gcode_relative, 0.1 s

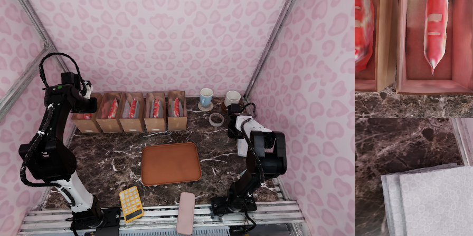R 317 -428 87, 15 -49 -86, -39 -83 41, 0. L 448 330 238, 45 -3 -89, -5 -100 0, 25. Camera -137 -26 881, 61 -7 -79, -10 -100 1

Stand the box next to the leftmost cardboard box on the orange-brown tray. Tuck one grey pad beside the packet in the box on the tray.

T1 G91 G1 X-5.2 Y-10.5 Z-2.0 A0.9 B-0.5 C1.1 S0.0
T2 G91 G1 X11.5 Y1.5 Z-5.7 A-0.1 B0.3 C-0.5 S20.3
